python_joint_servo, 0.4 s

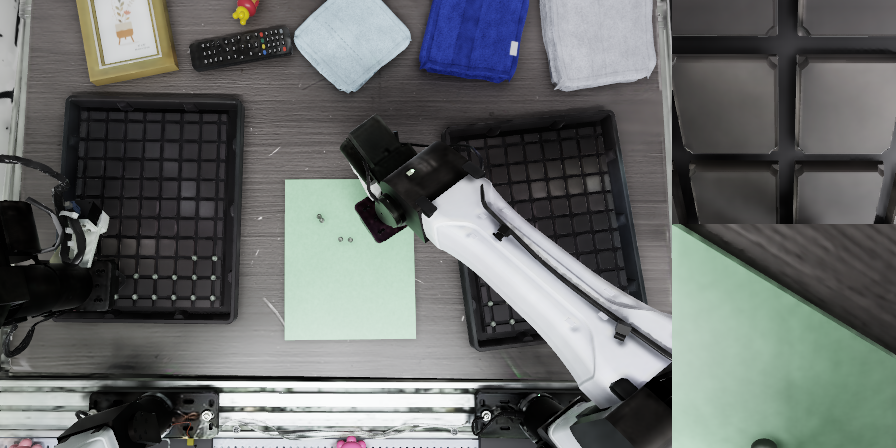R joints 37 123 90 -58 0 4, 321 -65 17, -1 -1 -100, 54 -84 0, 7. L joints 17 84 45 -51 0 19, 209 371 32, -2 0 -100, -1 -100 0, 19. Camera 259 27 609, 7 -1 -100, 1 -100 1
right.servo_j([0.654, 2.145, 1.577, -1.004, 0.005, 0.076])
right.gripper.move(0.007)
left.servo_j([0.301, 1.469, 0.791, -0.896, 0.006, 0.329])
left.gripper.move(0.019)

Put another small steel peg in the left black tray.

right.servo_j([0.621, 2.012, 1.603, -1.170, 0.002, 0.086])
right.gripper.move(0.000)
left.servo_j([0.191, 1.414, 0.896, -1.054, 0.007, 0.349])
left.gripper.move(0.020)
